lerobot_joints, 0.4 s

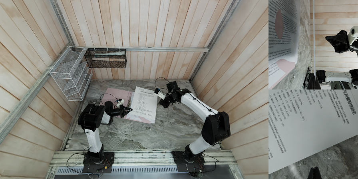R joints 18 93 75 -48 -18 -31, 350 -140 143, 27 42 -87, 80 -60 -4, 0. L joints -10 110 31 65 67 -76, 318 90 96, 22 -97 -10, 0 -10 100, 0. Camera -126 72 876, 65 -1 -76, -1 -100 1
{"right_j1.pos": 17.6, "right_j2.pos": 93.1, "right_j3.pos": 74.8, "right_j4.pos": -47.6, "right_j5.pos": -18.0, "right_j6.pos": -31.3, "right_grip.pos": 0, "left_j1.pos": -9.7, "left_j2.pos": 109.8, "left_j3.pos": 30.6, "left_j4.pos": 65.1, "left_j5.pos": 66.7, "left_j6.pos": -75.6, "left_grip.pos": 0}

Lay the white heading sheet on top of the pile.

{"right_j1.pos": 18.3, "right_j2.pos": 90.8, "right_j3.pos": 74.7, "right_j4.pos": -45.1, "right_j5.pos": -18.2, "right_j6.pos": -30.1, "right_grip.pos": 0, "left_j1.pos": -9.5, "left_j2.pos": 110.5, "left_j3.pos": 32.4, "left_j4.pos": 62.5, "left_j5.pos": 66.6, "left_j6.pos": -73.8, "left_grip.pos": 0}
